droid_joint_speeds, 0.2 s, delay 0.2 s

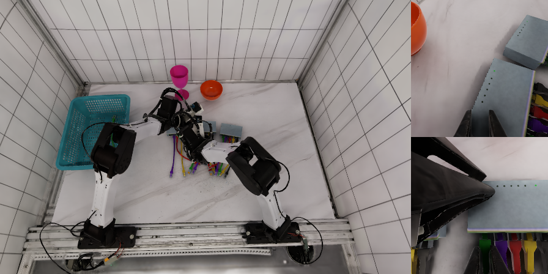R joints 44 120 69 -3 31 36, 407 -32 23, 71 -2 -70, -3 -100 0, 10. L joints -26 134 90 0 33 30, 478 -28 38, 30 -75 -59, -93 -36 -2, 16. Camera -81 -39 915, 48 -2 -88, -3 -100 1

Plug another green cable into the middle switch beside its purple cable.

[0.00, -0.36, -0.03, 0.02, -0.02, -0.03, 0.89, -0.01, -0.10, 0.31, -0.35, -0.02, -0.01, 0.82]
